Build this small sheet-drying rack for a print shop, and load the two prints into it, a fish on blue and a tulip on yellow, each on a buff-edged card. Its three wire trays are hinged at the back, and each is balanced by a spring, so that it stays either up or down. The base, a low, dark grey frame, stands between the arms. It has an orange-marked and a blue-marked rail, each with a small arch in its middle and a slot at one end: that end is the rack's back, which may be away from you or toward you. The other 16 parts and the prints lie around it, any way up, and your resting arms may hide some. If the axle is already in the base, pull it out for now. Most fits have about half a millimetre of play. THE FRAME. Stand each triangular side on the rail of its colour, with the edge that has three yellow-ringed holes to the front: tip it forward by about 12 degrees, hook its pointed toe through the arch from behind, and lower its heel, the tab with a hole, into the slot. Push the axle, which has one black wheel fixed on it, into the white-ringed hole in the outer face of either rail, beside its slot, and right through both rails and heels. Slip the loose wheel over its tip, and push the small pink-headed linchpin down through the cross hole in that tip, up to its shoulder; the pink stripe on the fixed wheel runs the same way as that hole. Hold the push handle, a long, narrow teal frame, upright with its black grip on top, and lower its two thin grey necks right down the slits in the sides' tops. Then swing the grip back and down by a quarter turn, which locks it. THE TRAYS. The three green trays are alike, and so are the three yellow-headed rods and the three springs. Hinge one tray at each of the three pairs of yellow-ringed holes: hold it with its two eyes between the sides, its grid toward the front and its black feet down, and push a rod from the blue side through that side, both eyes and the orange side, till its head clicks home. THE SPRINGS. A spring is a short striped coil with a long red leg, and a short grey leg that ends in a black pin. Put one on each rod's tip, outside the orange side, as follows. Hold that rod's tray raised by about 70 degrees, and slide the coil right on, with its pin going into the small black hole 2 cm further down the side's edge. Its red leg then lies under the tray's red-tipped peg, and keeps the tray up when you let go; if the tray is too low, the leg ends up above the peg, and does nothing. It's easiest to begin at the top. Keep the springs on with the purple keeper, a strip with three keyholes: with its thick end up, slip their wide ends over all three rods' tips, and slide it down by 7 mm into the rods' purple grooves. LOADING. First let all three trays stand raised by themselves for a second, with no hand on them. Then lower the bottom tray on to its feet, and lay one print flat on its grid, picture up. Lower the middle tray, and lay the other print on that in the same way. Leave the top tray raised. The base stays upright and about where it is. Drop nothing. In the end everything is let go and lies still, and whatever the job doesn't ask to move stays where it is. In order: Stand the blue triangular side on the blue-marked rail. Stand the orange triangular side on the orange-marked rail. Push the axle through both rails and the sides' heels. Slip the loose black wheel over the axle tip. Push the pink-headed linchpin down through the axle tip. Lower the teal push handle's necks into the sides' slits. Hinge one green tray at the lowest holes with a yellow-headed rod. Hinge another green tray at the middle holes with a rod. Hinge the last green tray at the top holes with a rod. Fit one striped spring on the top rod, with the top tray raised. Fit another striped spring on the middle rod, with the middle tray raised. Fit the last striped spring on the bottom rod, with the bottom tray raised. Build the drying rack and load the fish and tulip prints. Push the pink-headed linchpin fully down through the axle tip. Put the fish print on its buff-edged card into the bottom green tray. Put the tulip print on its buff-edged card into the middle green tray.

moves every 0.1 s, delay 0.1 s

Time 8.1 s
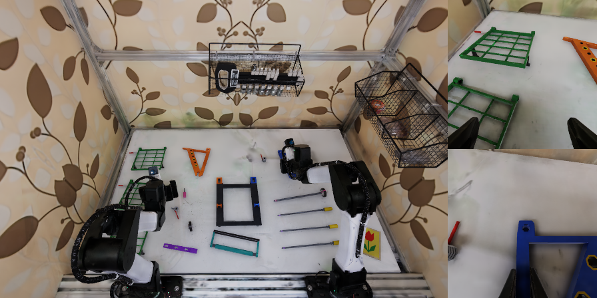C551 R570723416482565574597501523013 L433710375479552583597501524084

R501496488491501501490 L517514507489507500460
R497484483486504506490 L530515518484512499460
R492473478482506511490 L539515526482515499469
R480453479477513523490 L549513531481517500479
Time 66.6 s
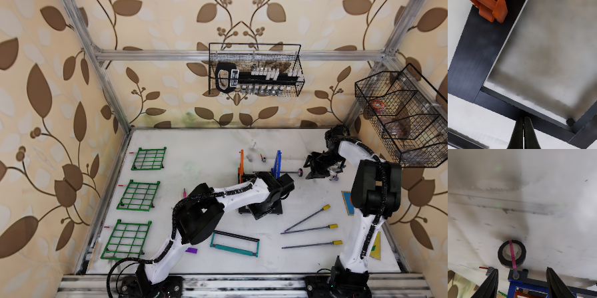C551 R588713393465592516499517401050 L534718349499599515587493550001

R500494503
R501496503 L499501501
R501498502 L499501501
L499501501
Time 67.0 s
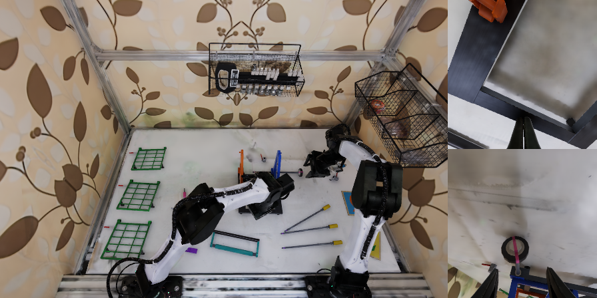C551 R588712394465592518499519402050 L534718349499599515587493550001

L499501501
L499501501
L499501501
L499504501
L499504501
L499504501
L499504501
L499516503
L499519504
L499522504
L499524505
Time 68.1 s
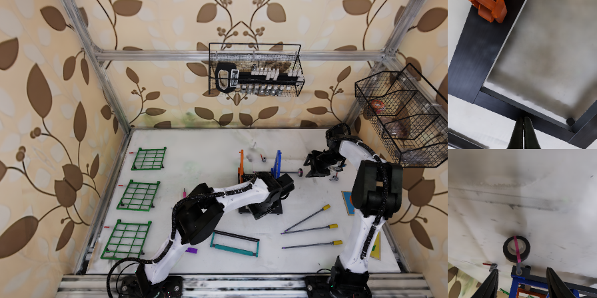C551 R588712394465592518499519402050 L534718349499599515587493549001

L499526505
L499528505
L499530506
L499531506
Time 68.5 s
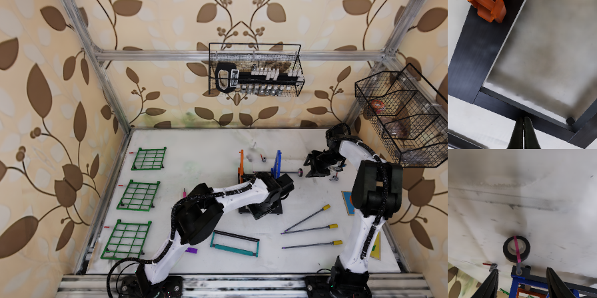C551 R588712394465592518499519402050 L534718349500599516587492549001

L499531506
L499533506
L499534506
L499535506
L499537507
